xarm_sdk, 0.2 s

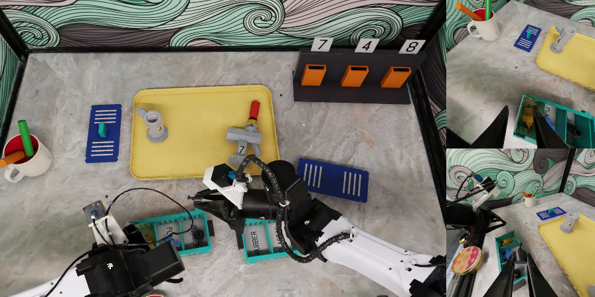R 234 41 174, 16 94 -31, 97 -21 -14, 19. L 184 211 122, 66 29 -69, 46 -89 6, 40. Camera 3 2 901, 43 -1 -90, 0 -100 0
right.set_servo_cartesian([234.1, 41.0, 173.9, -155.9, -70.1, 54.9])
right.set_gripper_position(173)
left.set_servo_cartesian([183.9, 211.0, 122.4, 174.6, -46.0, 31.2])
left.set_gripper_position(365)

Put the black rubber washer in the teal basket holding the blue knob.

right.set_servo_cartesian([225.1, 44.6, 176.4, -158.4, -63.8, 56.5])
right.set_gripper_position(2)
left.set_servo_cartesian([183.6, 252.9, 136.8, 177.1, -43.1, 30.5])
left.set_gripper_position(366)
